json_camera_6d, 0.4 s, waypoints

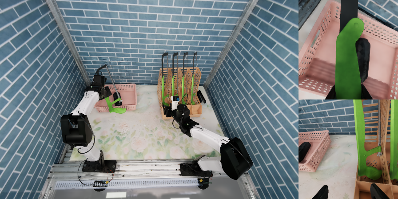R 128 41 868, -38 -49 79, 92 -10 38, 60. L -323 -39 910, -13 2 99, 88 -46 12, 29. Camera 882, 5 -62 -78
{"right": {"position": [0.128, 0.041, 0.868], "rotation": [0.106, -0.868, -0.485, 0.921, -0.099, 0.378], "gripper": 0.060}, "left": {"position": [-0.323, -0.039, 0.910], "rotation": [-0.457, -0.889, -0.042, 0.880, -0.458, 0.124], "gripper": 0.029}}

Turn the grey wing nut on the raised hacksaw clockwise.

{"right": {"position": [0.074, 0.029, 0.854], "rotation": [0.144, -0.908, -0.393, 0.862, -0.080, 0.500], "gripper": 0.060}, "left": {"position": [-0.318, -0.083, 0.874], "rotation": [-0.370, -0.916, -0.157, 0.929, -0.367, -0.047], "gripper": 0.000}}
